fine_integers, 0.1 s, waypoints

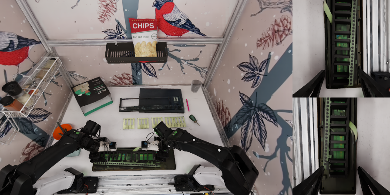R 145 -105 71, 1 40 -92, 100 -3 0, 75. L 145 173 71, -2 -41 -91, -100 1 1, 75. Camera -131 -52 874, 65 -1 -76, -2 -100 0
14533,-10495,7126,-20244,-19640,-4207,7540,14480,17278,7096,19733,-19947,4085,7455

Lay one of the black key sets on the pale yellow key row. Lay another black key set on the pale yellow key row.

14432,-10375,7267,-20187,-19615,-4328,7426,14373,17164,7177,19762,-19837,4171,7368
